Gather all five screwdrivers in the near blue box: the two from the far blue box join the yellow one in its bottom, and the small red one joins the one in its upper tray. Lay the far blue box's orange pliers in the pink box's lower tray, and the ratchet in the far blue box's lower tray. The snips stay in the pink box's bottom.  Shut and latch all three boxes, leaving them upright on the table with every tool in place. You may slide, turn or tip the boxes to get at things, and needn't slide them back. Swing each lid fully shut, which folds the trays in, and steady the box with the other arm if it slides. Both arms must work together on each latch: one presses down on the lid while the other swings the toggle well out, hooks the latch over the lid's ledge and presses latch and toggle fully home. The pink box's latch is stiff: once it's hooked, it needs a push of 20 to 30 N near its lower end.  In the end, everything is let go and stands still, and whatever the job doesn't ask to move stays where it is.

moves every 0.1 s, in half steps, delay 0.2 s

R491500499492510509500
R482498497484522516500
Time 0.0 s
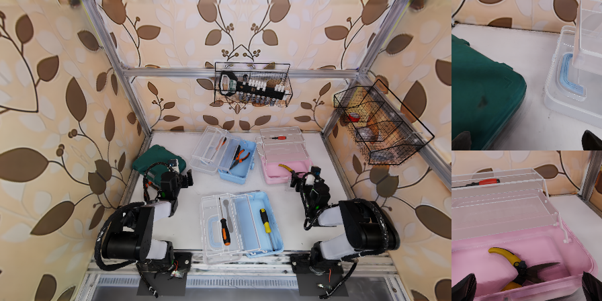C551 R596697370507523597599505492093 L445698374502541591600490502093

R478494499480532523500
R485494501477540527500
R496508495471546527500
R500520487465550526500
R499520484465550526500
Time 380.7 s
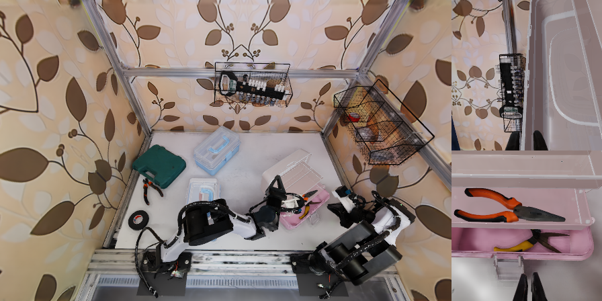C551 R608689324455568559580501560000 L555666346527482594493598521010

L542538456494516502500
L544538454492516501500
L544540454492516501500
L541542459491512499500
L537542465491510499500
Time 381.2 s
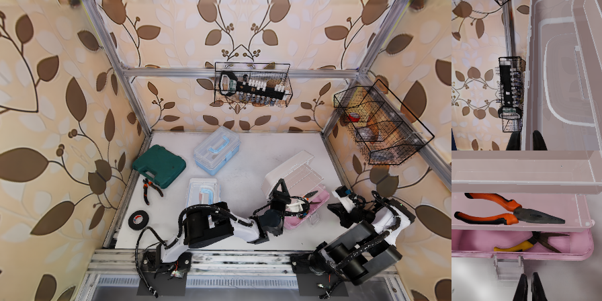C551 R608689324455568559580501560000 L559666341528485595495598518009

L527542479494508500500
L518540485496506501506
L510536499496500499500
L507534502495498497500
L504532505
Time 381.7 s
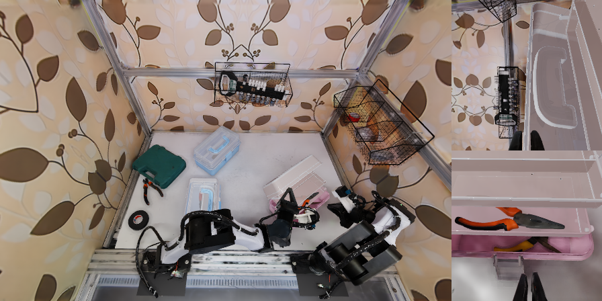C551 R608689324455568559580501560000 L565667332533488594498599514005

L504532505495498497500
L503532503494498496500
L503530503494496496500
L500528506496496495500
L494526515496496495500
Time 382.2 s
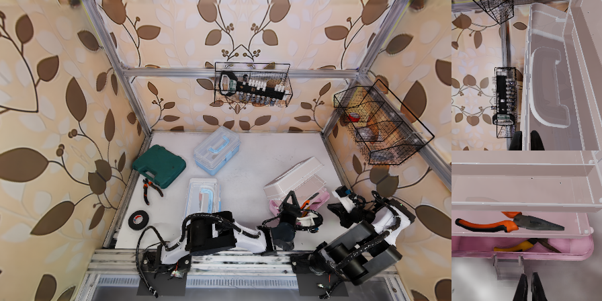C551 R608689324455568559580501560000 L567668329532490594498599511005

L490520520498496494500
L491512524499496492506
L494486521503500484500
L502450518504506469506
L508422510506510460500
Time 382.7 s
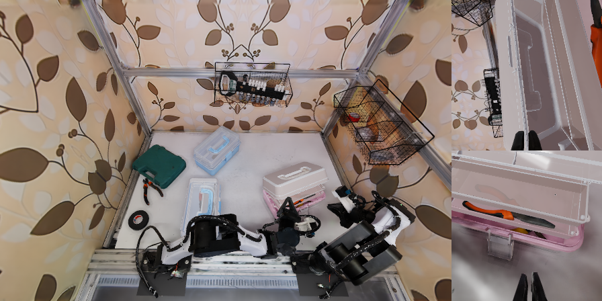C551 R608689324455568559580501560000 L566681329528498596483598507001

L513418500507512458506
L515420493505512458500
L511422490506512460500
L508428491505508465500
L504440494504504469500
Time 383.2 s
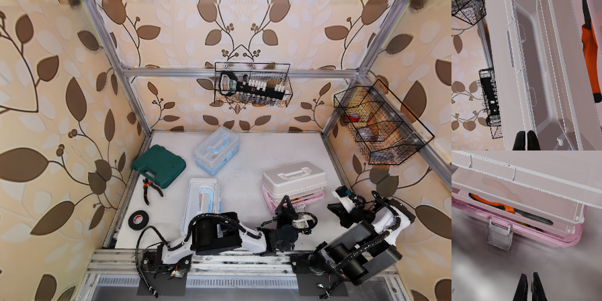C551 R608689324455568559580501560000 L565681331528498596483598507000

L503460495503502478500
L499480496502502487500
L497492497502500493500
L497498497
L499502496
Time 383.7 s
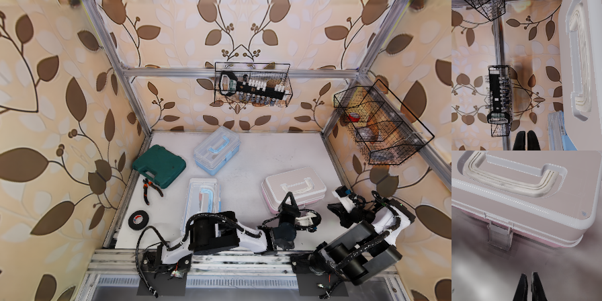C551 R608689324455568559580501560000 L566673331530493595497600509000

L499506496
L499510498
L498510501
L500510500
L498510501
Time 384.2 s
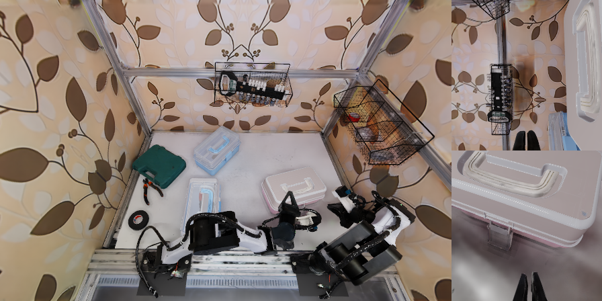C551 R608689324455568559580501560000 L566672331529491595500600510000

L500510500
L498510501
L498508501
L498508507484502497490
L499508515470504491500
L498504520458506487500
L496496525453506480500
L497498528451504478500
L499508528447506480500
L497516524446506482500
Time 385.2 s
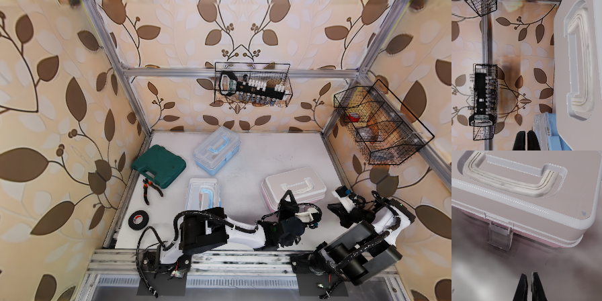C551 R608689324455568559580501560000 L566672333531506595505600492000

L495516523445506480500
L492512521445506480514
L490508522444506478512
L490504520446508478525
L492500520446508476516
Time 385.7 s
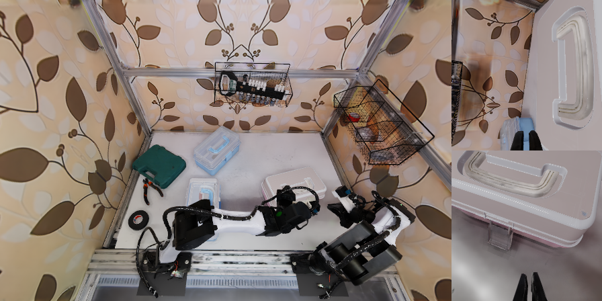C551 R608689324455568559580501560000 L565674338536531588515591462008

L493498517445508474526
L495494516445508474517
L497494516447508473526
L496492514447508473517
L498490513447508473526
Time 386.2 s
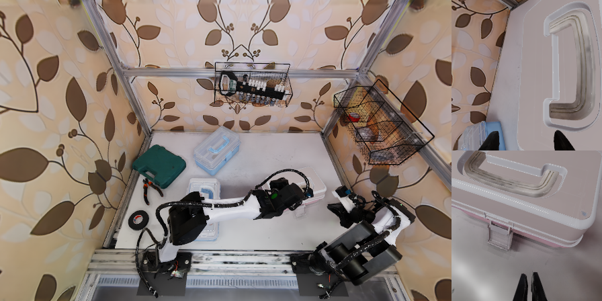C551 R608689324455568559580501560000 L563677344543552574523573435049

L499488511447510473517
L501484510449510473522
L503488509447510473514
L507490508448510475508
L509496510448510475500
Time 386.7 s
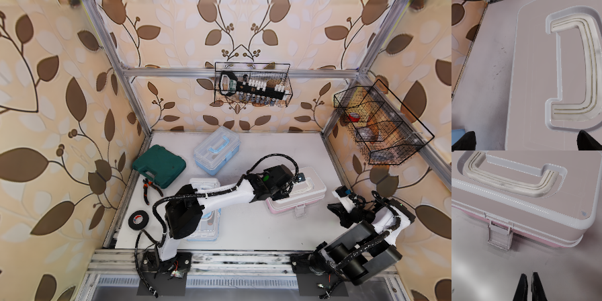C551 R608689324455568559580501560000 L561679350552566554529546416088

L513508508446510478500
L515528506443512481500
L514536504444512485500
L513530502449510487500
L513520500456510487500
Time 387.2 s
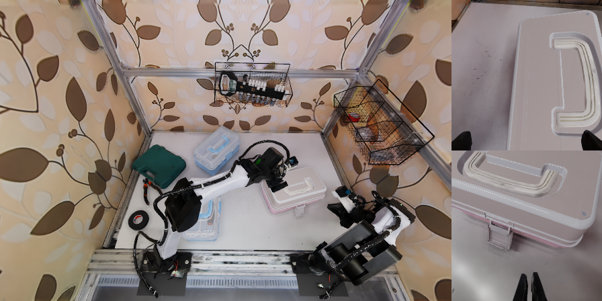C551 R608689324455568559580501560000 L562676355564569533532516406092

L512514498460510486500
L511514501460508488500
L508516504460508488500
L507516502468506492500
L505514496477506495500
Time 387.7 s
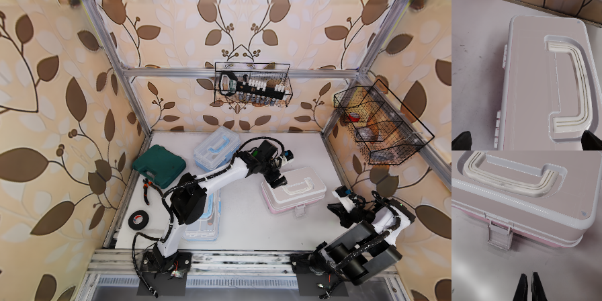C551 R608689324455568559580501560000 L563679357571569515528491405092

L506510492484504497500
L506506494491504499500
L506506498491502499500
L504506499494502500500
L504506499
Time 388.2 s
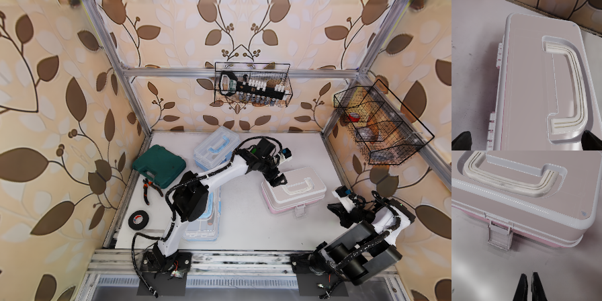C551 R608689324455568559580501560000 L563680357573568507527481405092

L500508500
L499504503
hold
hold
hold
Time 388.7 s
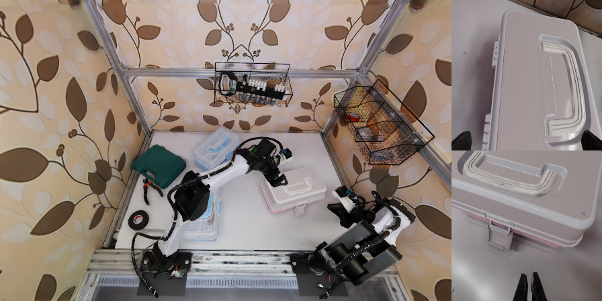C551 R608689324455568559580501560000 L564681356573568505526479406092

hold
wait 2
L522520503
L539534504
L546540504
L542542501
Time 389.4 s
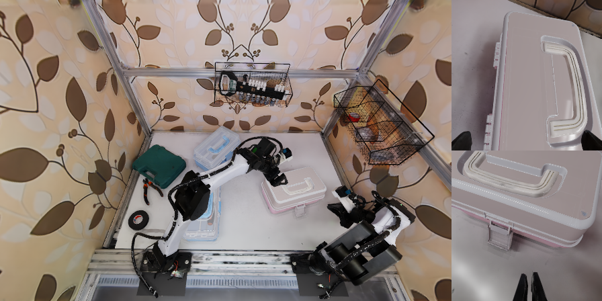C551 R608689324455568559580501560000 L564681358573568505526479406092

L541530497
L537518498505500496500
L528506501507500496500
L524506503507498496500
L522506501505498496500
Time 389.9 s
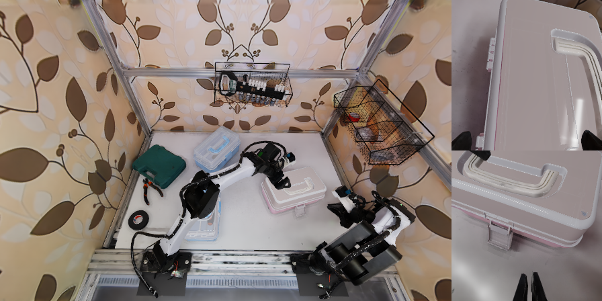C551 R608689324455568559580501560000 L570690358572569503526477406092

L523510501505498496500
L521510499
L520510498
L522510497
L522514497
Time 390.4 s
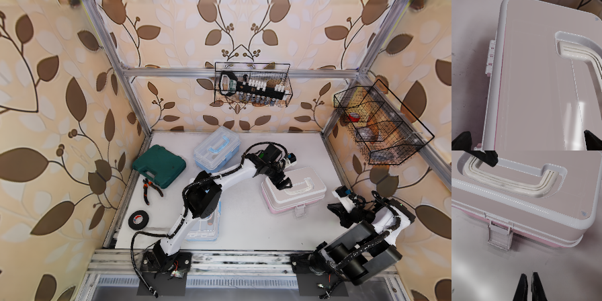C551 R608689324455568559580501560000 L572692359573568504527477406092

L520512498
L516512497
L511512496
L509512495503500503471
L509512495503500503471
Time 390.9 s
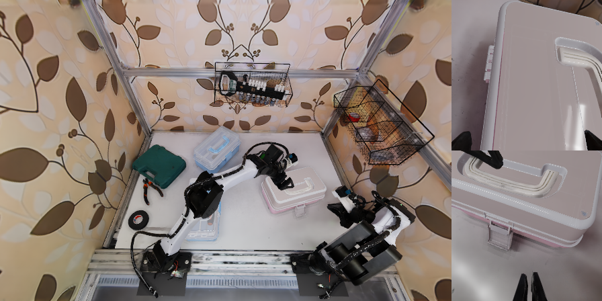C551 R608689324455568559580501560000 L574692359574567504526477406092

L506514498503498503483
L504512499503500503482
L502514499503500503482
L502512499
L502512499
L502512499
L503512501
L502512499
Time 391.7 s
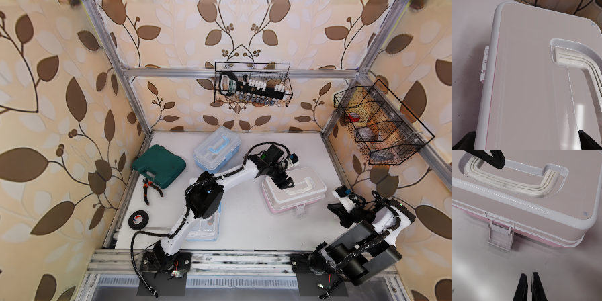C551 R608689324455568559580501560000 L575692358574567504526476406082

L500512500
L498512501
L498512501
L498512501
L498512501
L478506499503488503490
L458502499503478503490
L438500497501466504490
L422498499501460508490
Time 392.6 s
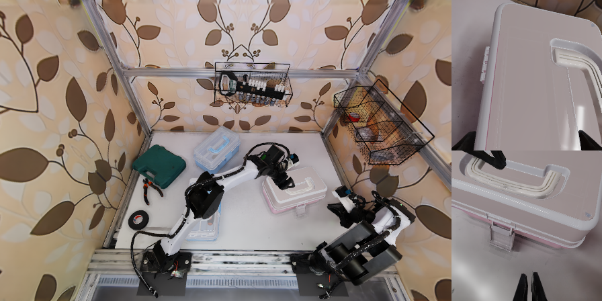C551 R608689324455568559580501560000 L575692358575566505527477407082

L413498504499458509490
L408498507499456509490
L406498508499454509490
L404498509499452509490
L402498509497452509490
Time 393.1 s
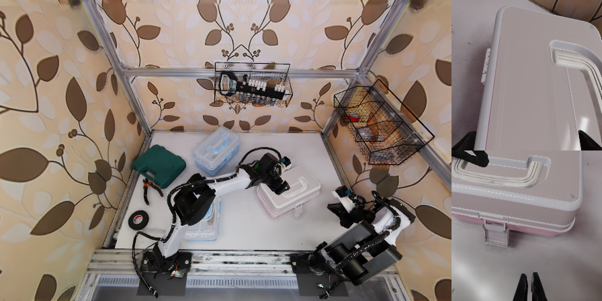C551 R608689324455568559580501560000 L567692355574564521544477413082

L401498507497452509490
L399498508497452509490
L397498507497450509490
L396498505496450508490
L398496504496450508490
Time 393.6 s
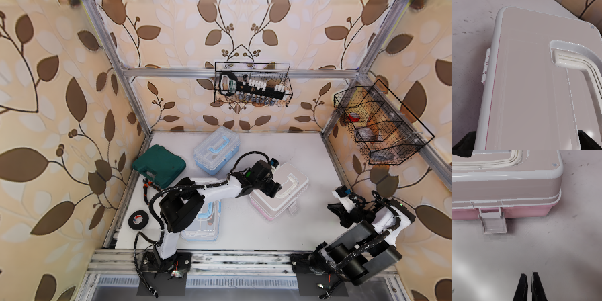C551 R608689324455568559580501560000 L555692354566565538564478426082

R476506516503486503500 L398496502496452508490
R452514533504470507500 L399496502496452508490
R433520545505458509514 L397496500496452508490
R430522550508456510508 L397496500496450506490
R431522552510458511528 L396496499496450506490
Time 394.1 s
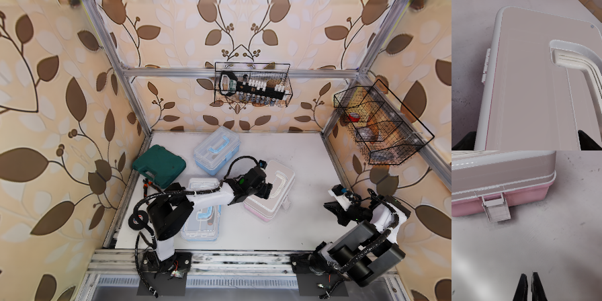C551 R604690327449567554573502568001 L544692353554565553580478444081

R433520554510458511521 L396494499496450506490
R434518556511458513539 L396496499496450506490
R435516559512456511527 L396496497496450506490
R442508561516460510519 L398498496496452506490
R449504555518464509506 L402498497496456506490
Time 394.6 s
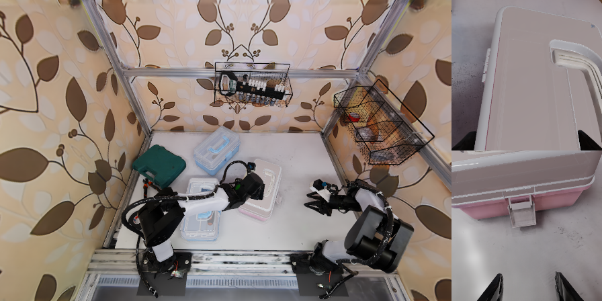C551 R589696335429562532547508588050 L533692352540565564591479465081

R456502546518470509500 L410500496496460506490
R471498533515480506500 L425498497496470506490
R475496527513482506500 L436498498496478506490
R476496523512484504500 L444498497496484506490
R476498523510484505500 L449498498496486506490
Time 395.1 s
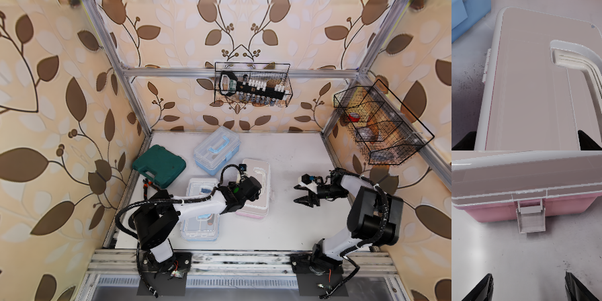C551 R580699343421558519527506596062 L525692352528565571596479482081

R477500518508486506500 L449498498496486506490
R480498517508486506500 L451498497496488506490
R480498517508488506500 L457498497496490506490
R480498517506488506500 L464498499496492506490
R480498515506488506500 L471498501497494503490
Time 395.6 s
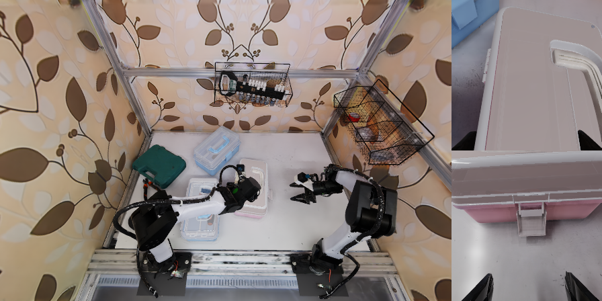C551 R576700346418556513518504598062 L523692351525565572597479485081

R485496511506490506500 L479498501
R489494506504494505500 L488498502
R492494503504496505500 L496498501
R492494501502498506500
R492494501
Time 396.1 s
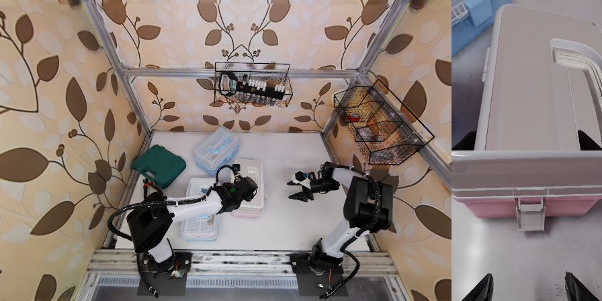C551 R574701348417556510513502599062 L518692351522567571597480490081

R492494501
R494496500
R496496499
hold
hold
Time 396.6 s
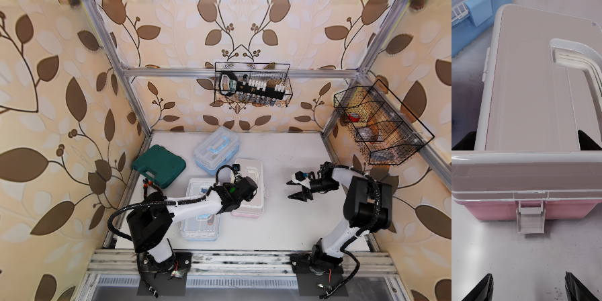C551 R574700349416554510512501599062 L518692351521567571597480490081

hold
hold
R482510504501498502500 L498512494495504504490
R466518507500498506500 L496522489492504507490
R454528509501498510500 L494534483488504508490
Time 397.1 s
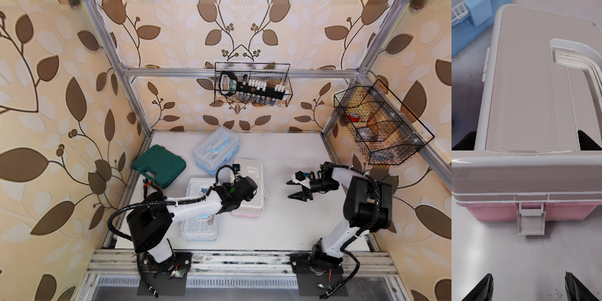C551 R573700348416553510512501599062 L518692351521567571597480489081

R456532508499502511500 L493540479486506509490
R468528511499504511500 L492544477484506509490
R483516512502506506500 L489552474481506513490
R496510512503506503500 L488560470479508513490
R500508506 L487566466477508514490
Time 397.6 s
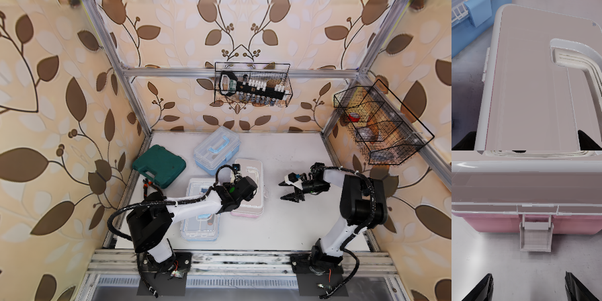C551 R565703349413549506508502600062 L518692351522567571597480489081

R501506502 L485566467477508514490
R500506500 L486570465476508516490
R501506497 L483574461474508517490
R501504497 L482580459472510518490
L482586458471510520490
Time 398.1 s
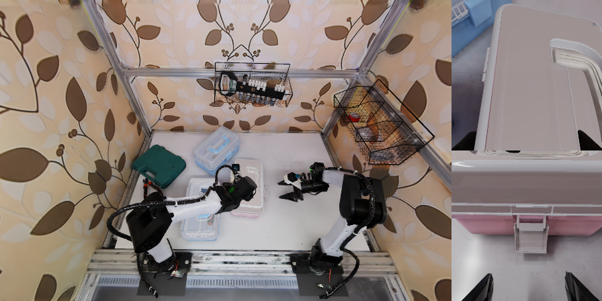C551 R565704350412548508510501600062 L518692351522567571597480489081

L481586456469510521490
L481586456469510521490
L481586456469510521490
L481586456469510521490
L481586456469510521490
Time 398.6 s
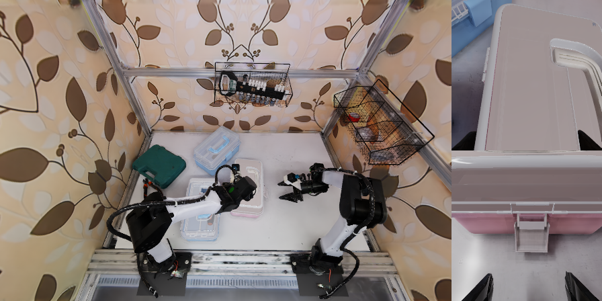C551 R565705350413548509511501599062 L518692351522567571597479489081

L481586456469510521490
L481586456469510521490
L481586456469510521490
L481586456469510521490
L481586456469510521490
L481586456469510521490
R487522504501500508500 L481586456469510521490
R475542506502502518500 L481586456469510521490
R466558511501502523500 L481586456469510521490
R461560515501502523500 L481586456469510521490
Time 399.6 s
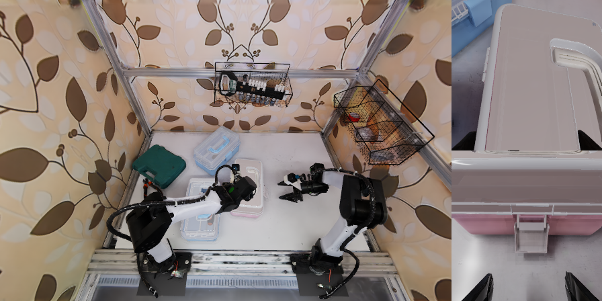C551 R564705350412546510511500599062 L518692351522567571597479489081

R471540522506502517500 L481586456469510521490
R470520525508502512500 L481586456469510521490
R470510523506502506500 L481586456469510521490
R470508516 L481586456469510521490
R473508515 L481586456469510521490
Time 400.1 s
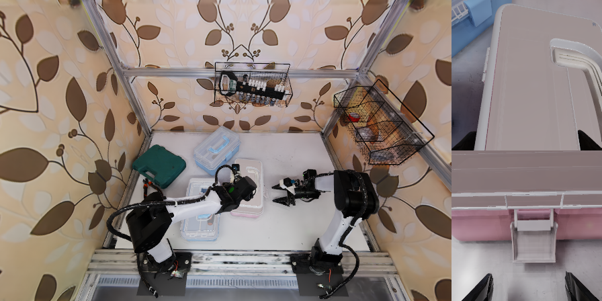C551 R558713350407536511512502599062 L518692351522567571597479489081

R478504516 L481586456469510521490
R477504514 L481586456469510521490
R481504513 L481586456469510521490
R484500514 L481586456469510521490
R484500514 L481586456469510521490
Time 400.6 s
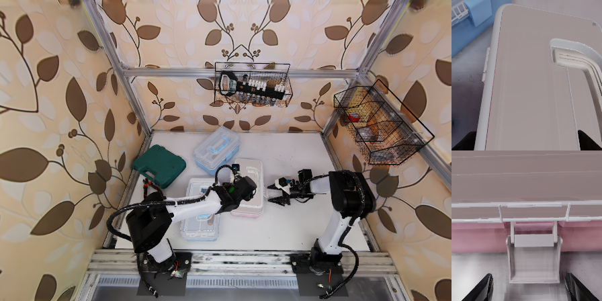C551 R553714351407535510512503599062 L518692351522567571597479489081

R482500510 L481586456469510521490
R487500511 L481586456469510521490
R493500511 L481586456469510521490
R497500511506502498500 L481586456469510521490
R499500509506502498500 L481586456469510521490
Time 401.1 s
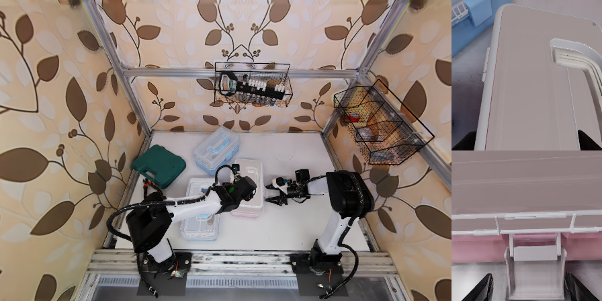C551 R550714351407534510512504599062 L518692351522567571597479489081

R499502509 L481586456469510521490
R499500509 L481586456469510521490
R499500509 L481586456469510521490
R497502505 L481586456469510521490
R499502504 L481586456469510521490
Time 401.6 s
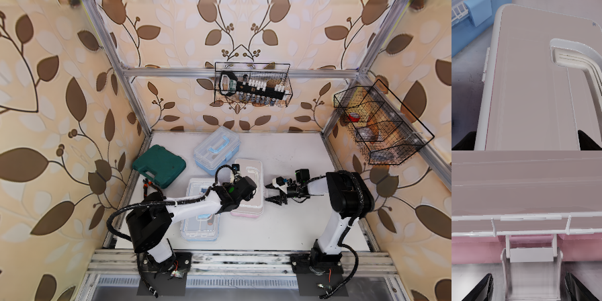C551 R550714352407534511513503599062 L518692351522567571597479489081

R501502502 L481586456469510521490
L481586456469510521490
L481586456469510521490
L481586456469510521490
L481586456469510521490
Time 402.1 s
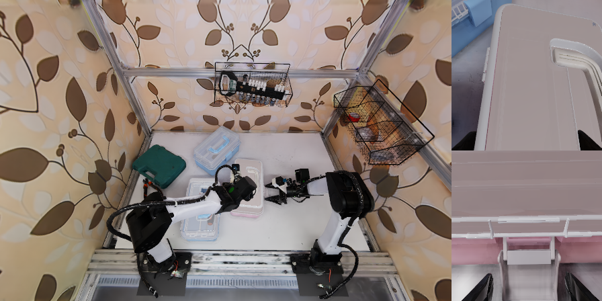C551 R550714352407534512513501599062 L518692351522567571597479489081

L481586456469510521490
R500502500500500500482 L481586456469510521490
R500502500500500500482 L481586456469510521490
R500502500500500500490 L481586456469510521490
L481586456469510521490
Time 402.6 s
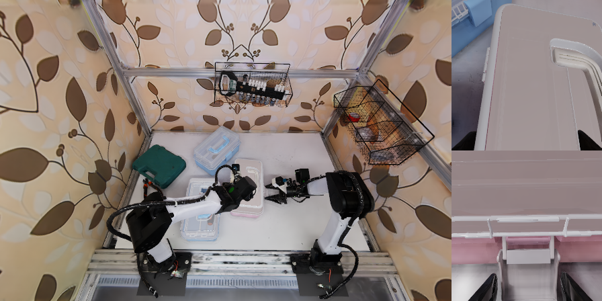C551 R550714353407535512513501599051 L518692351522567571597479489081

L481586456469510521490
L481586456469510521490
R500502500500500500507 L481586456469510521490
L481586456469510521490
L481586456469510521490
L481586456469510521490
R504498499499500490500 L481586456469510521490
R508494499498500480500 L481586456469510521490
R513490500496500470500 L481586456469510521490
R515488499494500464500 L481586456469510521490
R516486499494500464500 L481586456469510521490
R516484497492500465500 L481586456469510521490
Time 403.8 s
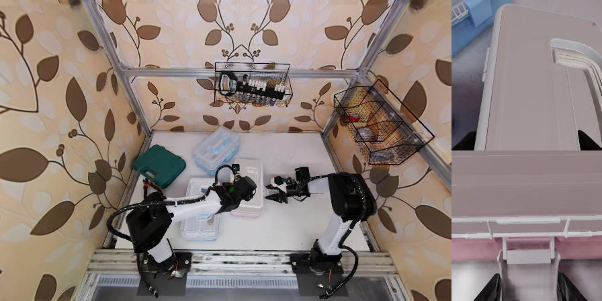C551 R551713352410543512513501599047 L518692351522567571597479489081

R514484497492500465500 L481586456469510521490
R514482497492500465500 L481586456469510521490
R512482498492500465500 L481586456469510521490
R513478500494500464500 L481586456469510521490
R511476501494500464500 L481586456469510521490
